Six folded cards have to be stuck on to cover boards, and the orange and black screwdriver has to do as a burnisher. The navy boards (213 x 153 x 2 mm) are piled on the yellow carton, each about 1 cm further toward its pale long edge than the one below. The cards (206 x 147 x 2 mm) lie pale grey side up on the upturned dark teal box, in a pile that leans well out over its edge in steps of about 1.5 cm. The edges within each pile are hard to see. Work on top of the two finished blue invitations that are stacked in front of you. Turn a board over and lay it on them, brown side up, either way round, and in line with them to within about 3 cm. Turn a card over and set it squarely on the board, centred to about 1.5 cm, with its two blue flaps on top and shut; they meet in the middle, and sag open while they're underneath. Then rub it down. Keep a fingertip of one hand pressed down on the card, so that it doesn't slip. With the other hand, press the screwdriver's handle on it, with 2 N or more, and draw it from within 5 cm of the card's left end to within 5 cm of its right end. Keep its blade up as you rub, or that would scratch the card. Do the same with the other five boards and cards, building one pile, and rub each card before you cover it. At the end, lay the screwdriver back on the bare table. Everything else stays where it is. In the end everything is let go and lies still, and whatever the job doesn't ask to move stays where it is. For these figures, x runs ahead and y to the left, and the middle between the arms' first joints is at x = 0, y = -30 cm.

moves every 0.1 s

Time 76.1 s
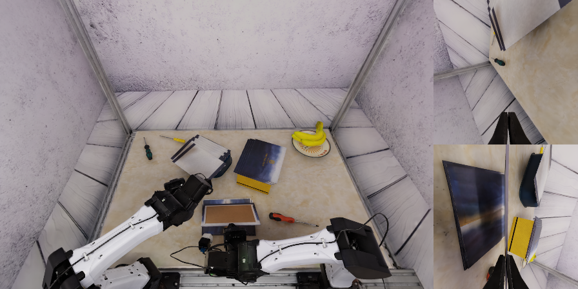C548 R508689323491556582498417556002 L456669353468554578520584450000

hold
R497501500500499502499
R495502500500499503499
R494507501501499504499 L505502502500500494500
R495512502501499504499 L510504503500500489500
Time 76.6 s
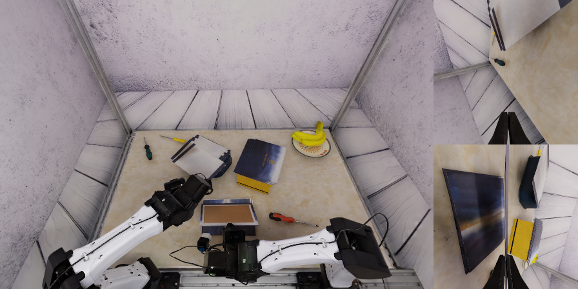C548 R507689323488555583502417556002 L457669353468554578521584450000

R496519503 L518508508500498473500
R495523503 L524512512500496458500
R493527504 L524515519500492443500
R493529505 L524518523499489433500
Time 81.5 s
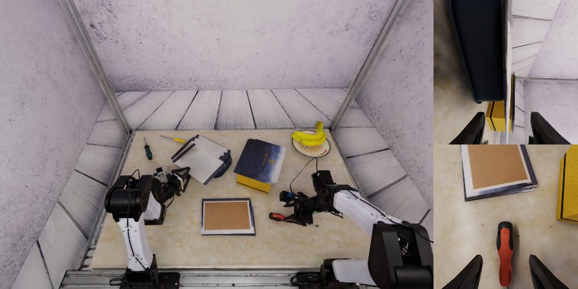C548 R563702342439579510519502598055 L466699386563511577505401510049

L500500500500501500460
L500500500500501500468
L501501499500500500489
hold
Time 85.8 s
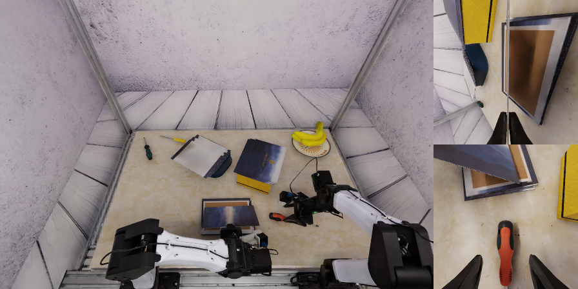C548 R563703342440579510519502598055 L506693324498558581506581442001

L495494503506501504499
L494493503506501504499
L494493503506500504499
L494493503506500504499
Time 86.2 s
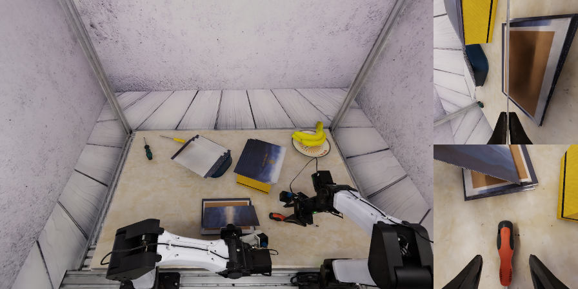C548 R563703342440579510519502598055 L506693325498558582505582443001

L494493503505500504499
L494494502504500503499
L495495502503500502499
L496496501
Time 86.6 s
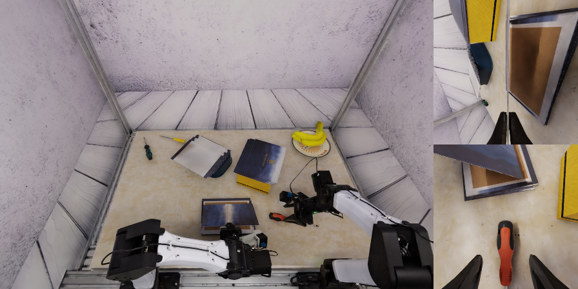C548 R563703342440579510519502598055 L505692325497554584503584446001

L497498500
L499499500
L500499500
hold
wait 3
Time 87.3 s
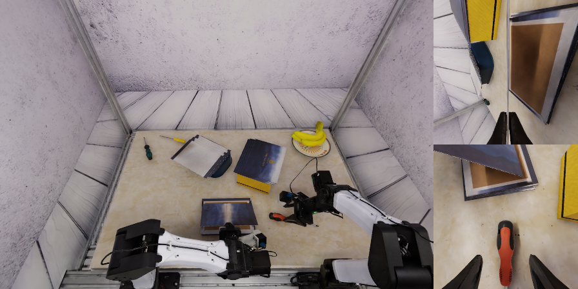C548 R563703342440579510519502598055 L505692325496554584502584446001

hold
hold
hold
hold
R498502506502501500500 L502502500
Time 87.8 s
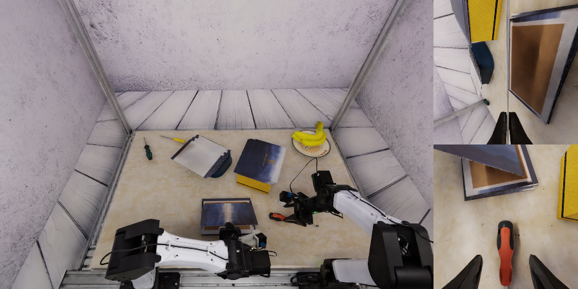C548 R563703342440579510519502598055 L505692325497554584503584446001

R496504512504502500500 L504503501500501498499
R491511515504502501500 L503508502500501497499
R486517516504502501500 L502511503500501497499
R482523510501501500500 L501515504500501497499
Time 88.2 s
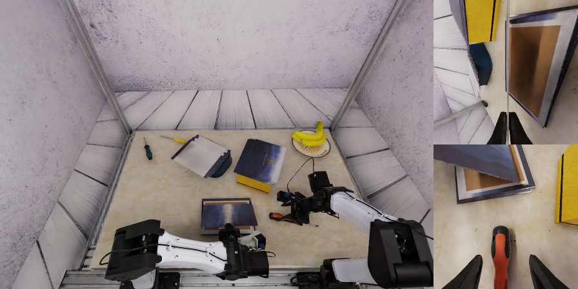C548 R560706344439578513520499598055 L505694325499554584504584446001

R482526506499500500500 L502516505500501497499
R486522504499500499500 L503521507500501497499
R490518503499500499500 L506524507
R494512503 L509528507500501498514
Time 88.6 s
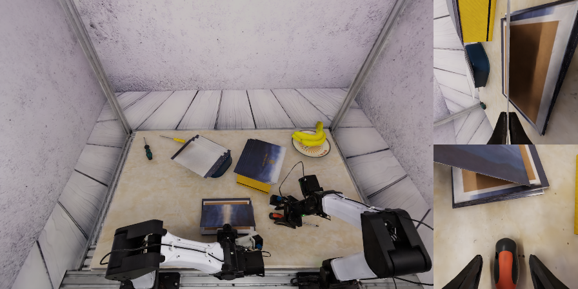C548 R556712343439579510518502598055 L503698327500552585504585448001

R497508503 L511534506498500498513
R499506503499501500487 L508539506497500500510
R499505502499501499487 L505537505497500501500
R499505501499500499492 L502530503497500502500
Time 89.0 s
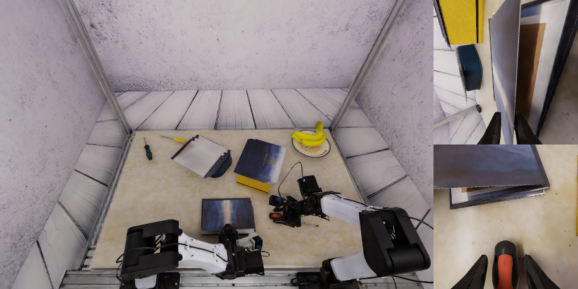C548 R555713343439579510519502598043 L504708329499552586504586448013

R499504502 L500525502497500503500
R499504501499500499460 L497518498497498503500
R500503501499500500460 L493514495497497503500
R501501497497501499470 L492512486496498504500
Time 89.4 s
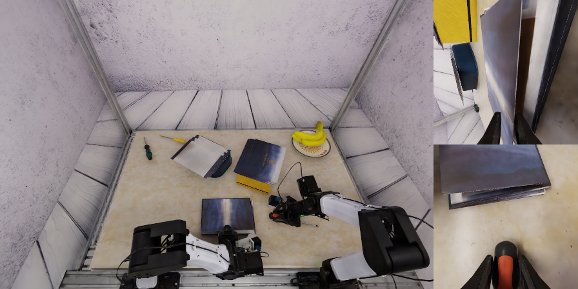C548 R555713343439579510519502598030 L504711329497552585504585448013

R503501493494502498470 L493510479495499505500
R497492495493503496470 L495508471485506511500
R492483498492504493490 L496506469475511516500
R473476506493501490490 L494496491467510509500
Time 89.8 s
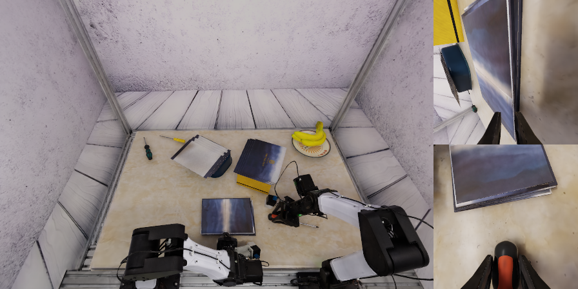C548 R552712342443582506519507598030 L502712322498562579494578438013

R458471515496500489490 L495485511463508501500
R441476515496498487490 L489491529470501497486
R435487511494498485490 L487503532478498497486
R433495506494499483490 L494518515485502500500
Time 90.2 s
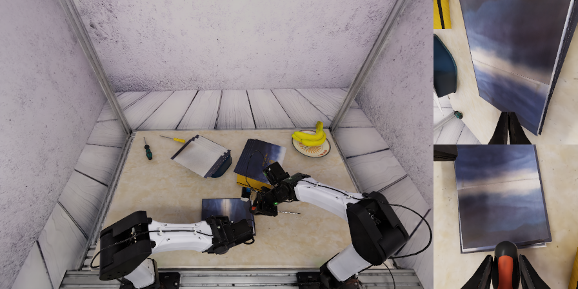C548 R530705347452588499510507599030 L495708333496579562502562421000

R434496506495501482490 L502523502489504500500
R434495507498502483490 L507525495493505500500
R433494508500503484490 L506526494494504501500
R434494509503502489490 L503524494495503501500
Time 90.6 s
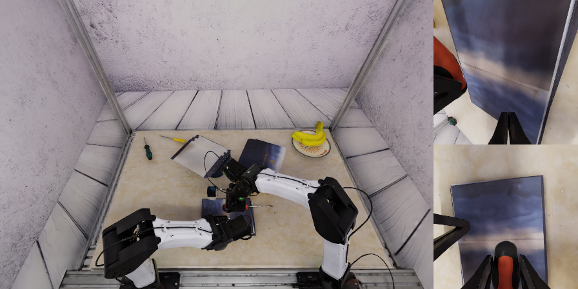C548 R503704349465594497507506600030 L495713333496581558500558419000

R435495510504501493490 L501522493495502501500
R454500509504501496490 L500518492496502501500
R470504509503501498490 L500516492496502501500
R491509505502502498490 L501513493496502500500
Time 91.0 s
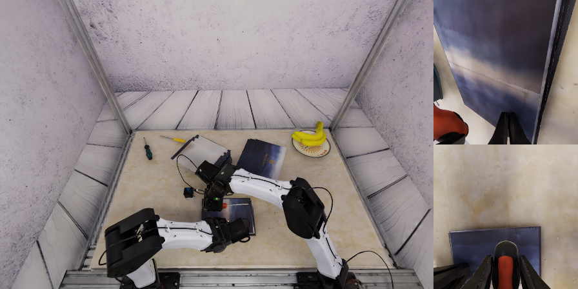C548 R486705350468595499504502600030 L493716332495582557499557418000

R499511504 L503511494496502500500
R500512505 L504509495496501500500
R501515505 L505508495496501500500
R503516504 L504508495496501500500
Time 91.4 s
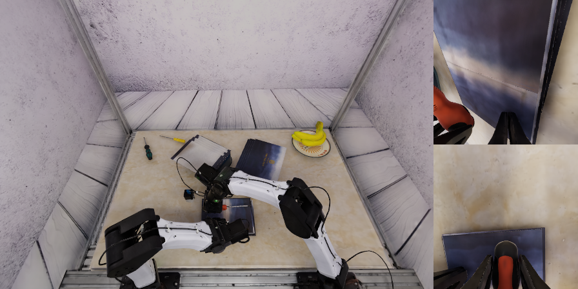C548 R486709350469595500506502600030 L493716332495582557499557418000

R504516503500501500490 L504508495496501500500
R505512502 L504507496496501500500
R504509502500500500490 L504507496497501500500
R504508502 L504506496497501499500
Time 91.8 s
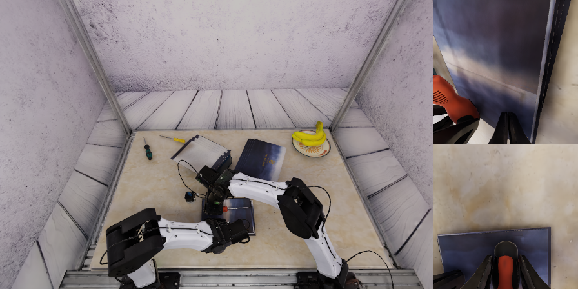C548 R487711349469595500506502600030 L493717332495582557498557418000

R504508502 L504506496497501499500
R504508502 L504506496497501499500
R504508502 L503506496497501499500
R504508502 L503506496497501499500
R504508502 L504506497497501499500
R504508502 L503506496497501499500
R504508502 L504506496497501499500
R504508502 L504506496497501499500
R504508502 L504506497497501499500
R504508502 L504506496497501499500
R504508502 L503506496497501499500
R504508502 L503506497497501499500
R506507502 L504506496497501499500
R507506503500499500490 L504506496497501499500
R515506503 L504506497497501499500
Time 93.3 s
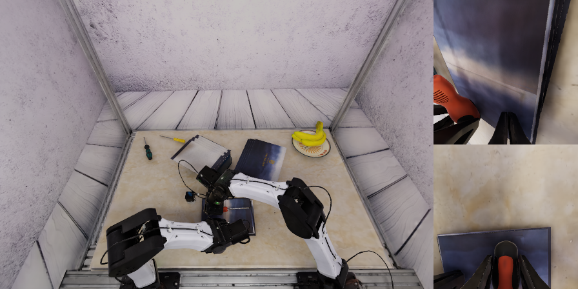C548 R487711349468595500506502600030 L493717332495581558498558418000

R523505504501498500490 L503506497497501499500
R533505504 L504506496496501499500
R542505503500498497490 L504506496497501499500
R550505503500499494490 L504506496497501499500
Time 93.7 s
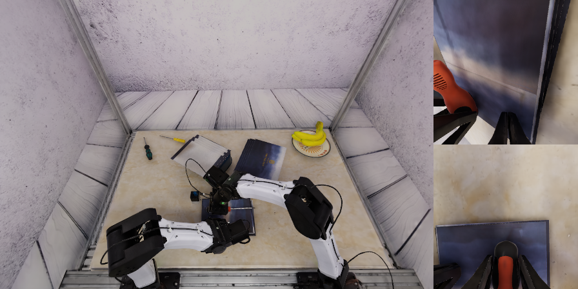C548 R490711350463593500503501600030 L493717332495581558498558418000

R553505502499499493490 L503506497497501499500
R553505500499499493490 L504506496496501499500
R553505499499499493490 L503506496496501499500
R553505498499499493490 L503506496496501499500
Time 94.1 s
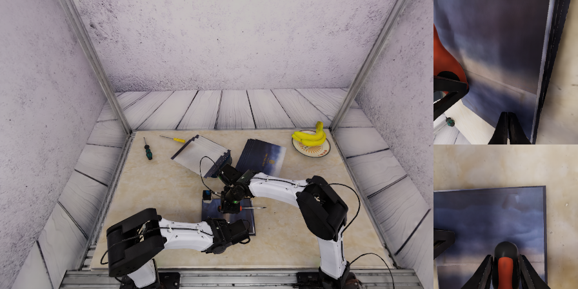C548 R503711351463593500503501600030 L493717332495581558497558418000

R552505498499499493490 L503506496496501498500
R552505497499499493490 L503506496496501498500
R552505496499500493490 L503506496496501498500
R554504492497501491490 L503506496496501499500
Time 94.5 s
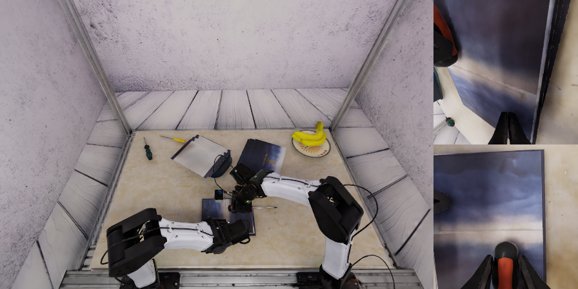C548 R514711351463593501504501600030 L493717332495581558497558419000

R556502488495502490490 L503506496496501499500
R548490486494501490490 L503506496496501498500
R541478485493501490490 L503506496496501498500
R525464491497497497490 L502506496496501499500
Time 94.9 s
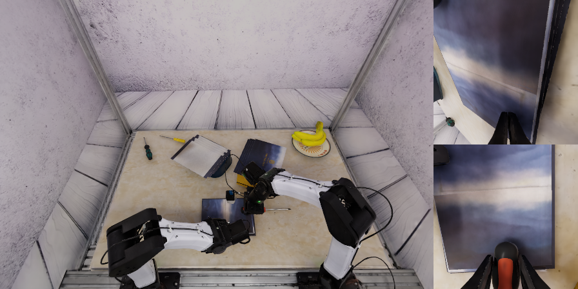C548 R526710348471596496507507600030 L493717332495581558497558419000

R510450500503493506490 L500507495496501500500
R516454504507491515490 L495501493495501503500
R529465501507491520490 L490495492493501506500
R549485493504494519490 L492480493493501505500
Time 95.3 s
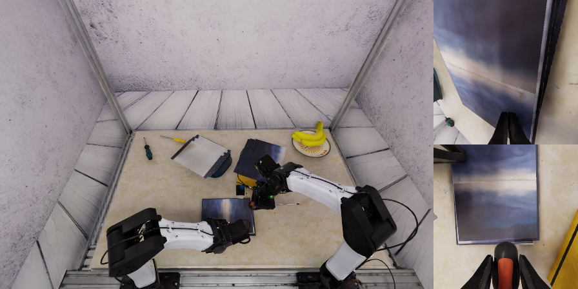C548 R535701350462592499504503600030 L493716331494583556497556417000

R556498489503496518490 L494465495494501504500
R545504492504499515490 L504453500496497494500
R533504496505501512490 L512445505496493484500
R513502501506499509490 L509449515494481469500
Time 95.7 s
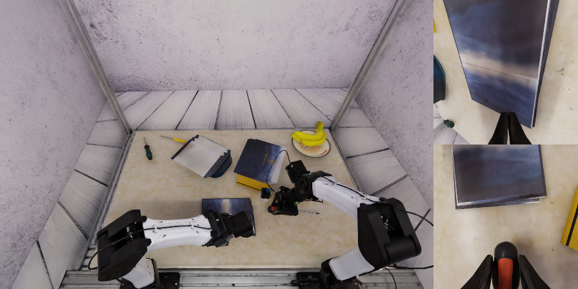C548 R553706347454589500509505599030 L497705331500586550503550414000

R501502502506497508490 L504454524491471457500
R495503503506497507490 L493464532489463449500
R495505503505497506490 L490471536489460444500
R496507503503498505490 L485480536488460442500
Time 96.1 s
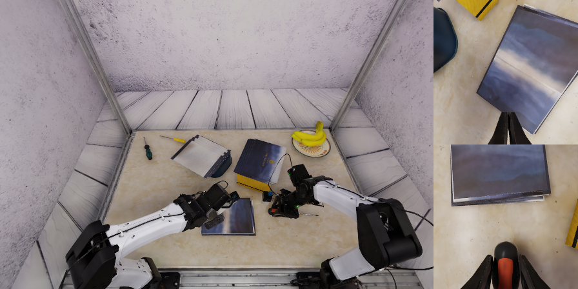C548 R553709346451587502507502600030 L491696341522586546556528422000

R497509503502498504490 L486482537488461441500
R498510500500499504490 L487477539489462438520
R499509497499499503490 L487470541491463437520
R499504497500499503490 L483464543493464436535
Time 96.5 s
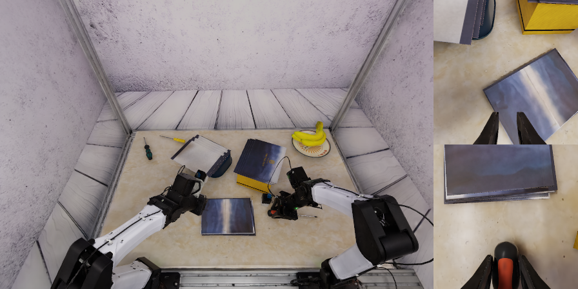C548 R553713346451587502507502600030 L482696352543575550588478458023

R498501499500499503490 L480458544495466435521
R498499499500499503490 L474456544496467435521
R498498499500499503490 L470455543497469436510
R498498499500499503490 L466460541496472439506
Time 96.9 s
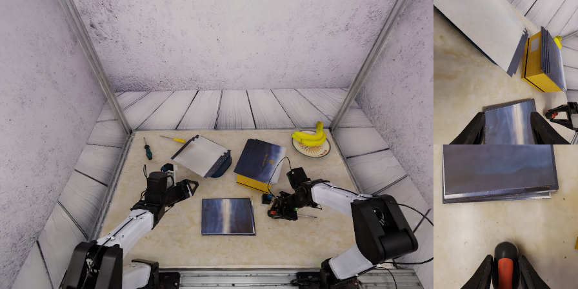C548 R553713346451587502507502600030 L470691365556550566568426498049

R498498498500499503490 L463465538496474442500
R498498498500499503490 L464472531496478451500
R499498499 L466478526497481459500
R499498500 L475482518500487472500
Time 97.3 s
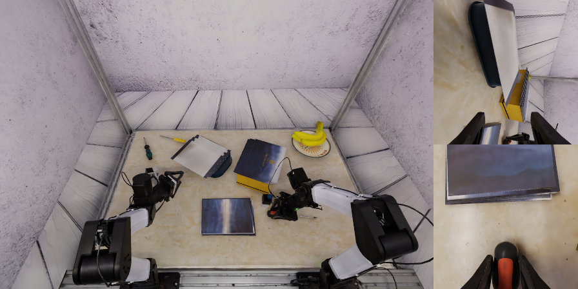C548 R553713346449586501506502600030 L458691375556533576524406523049

L482486512502491483500
L491486506504496491500
L495485504505498496500
L496487502505499498500
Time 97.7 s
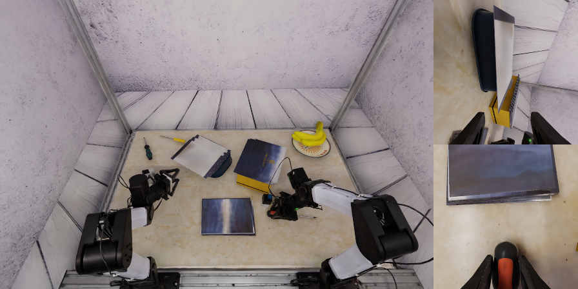C548 R553713346449586501506502600030 L456690377555528578512404526049

L496489502505499499500
L496489502505499500500
L496490502505499501500
L497492501504499501500
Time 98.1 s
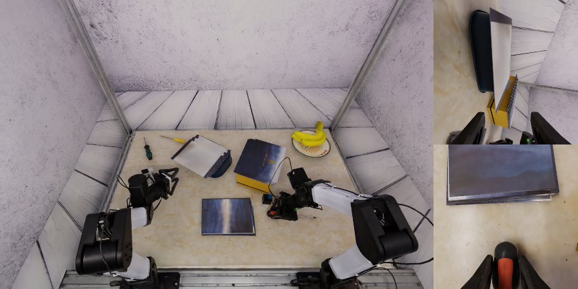C548 R553713346449586501506502600030 L455689377555527579511404524049

L498494501504499501500
L499495500
L499496500
L499497500
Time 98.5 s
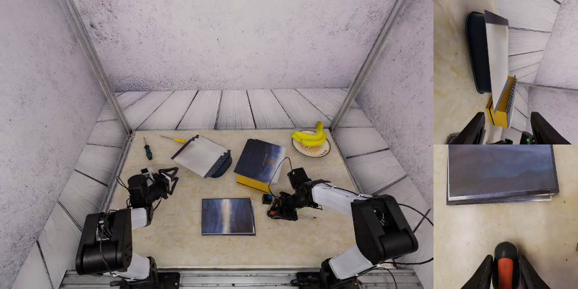C548 R553713346449586501506502600030 L455688377555525580512403522049

L499498500
hold
hold
hold
R500499501500500500514
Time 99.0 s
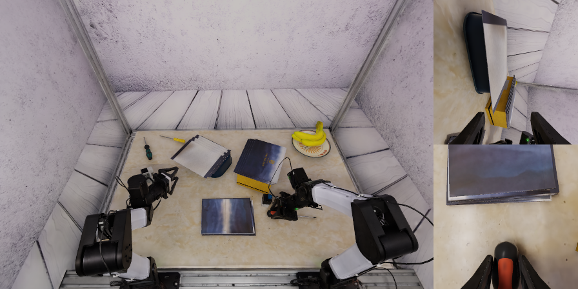C548 R553713346449586501506502600030 L455687377555524580512403521049

hold
R501501499500500500525
R501502498499500500513
R504497491496499500507
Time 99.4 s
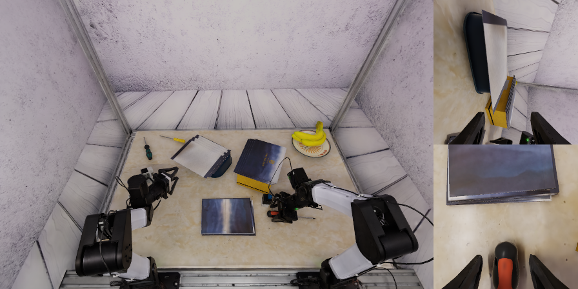C548 R553713346449586501506502600055 L455687377555524580512403521049

R507493483493498499500
R506475494493506507500
R504456507494514514500
R505447528494529526500
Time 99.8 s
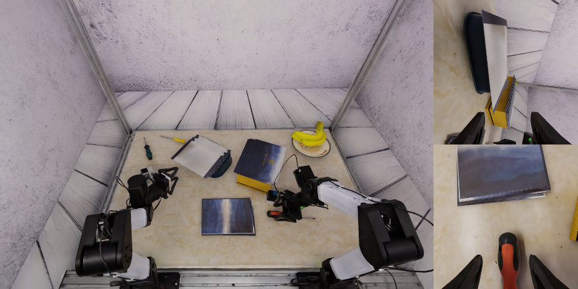C548 R556706346443582503514506599055 L455687377555524580512403521049

R506446537492539534500
R511456539486544541500
R513461542484545546500
R515469540480541548500
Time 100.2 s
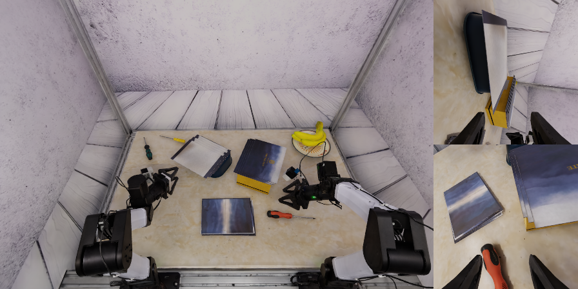C548 R563695358424559526551529581055 L455687377555524580512403521049

R517472540479536548500
R516476540478528546500 L500500500
R515482539477522544500 L500499501
R513487537475516541500 L500494503503500500500
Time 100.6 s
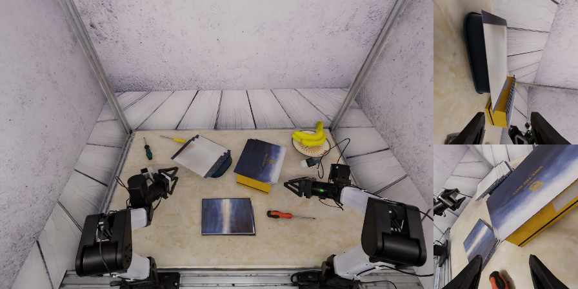C548 R569691367416535542554564555055 L455687377555524580512403521049

R512487536476512539500 L500489506507500499500
R512488536476508536500 L501486510512499498500
R513488534476505533500 L503487513515499497500
R514490534476504530495 L506503514512499495500
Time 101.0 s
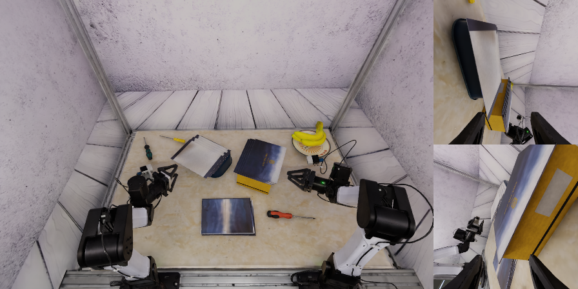C548 R573693377412514546526594522054 L454685380554516583511401512049

R516488536478503527495 L509511514510500493500
R513492535483503520500 L513520514505500493500
R511496531487503515500 L513524515503500494500
R502499525493503509500 L513517517502500496500
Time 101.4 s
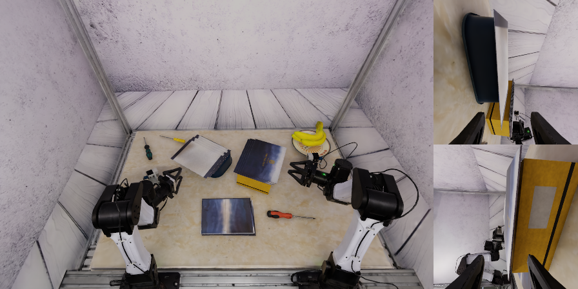C548 R576693387411505546506600500051 L458696383555514582507401513049

R494502521497502505500 L513512521502499497500
R487504517 L513502524503500498500
R482505516 L514501523502500498500
R482506514502502500500 L513503520
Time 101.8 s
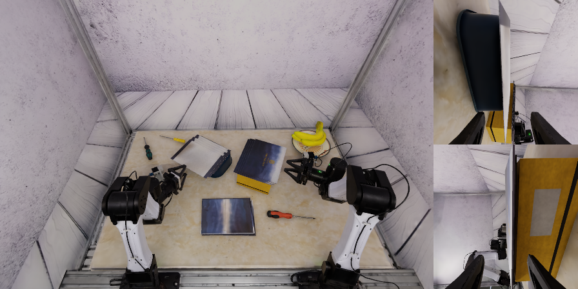C548 R573694389410503544502600496051 L461698388555512583506401510049

R486507513503503500500 L512506516
R492506513503504499500 L510508512499500498500
R496505512503504499500 L507508509
R499502511503504499500 L505507506
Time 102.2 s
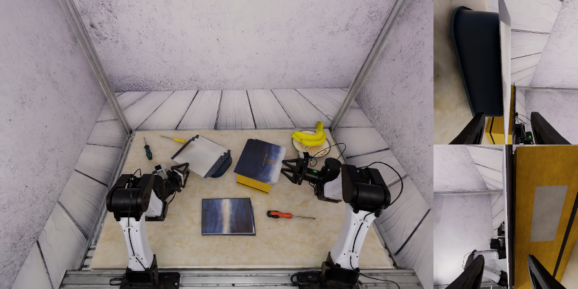C548 R568695390410503543501600496051 L464698392555512583506401510049

R500502510503504499500 L504504505
R501503509503504499500 L504503504
R500503509503504499500 L504503504
R500504508503503499500 L504503504
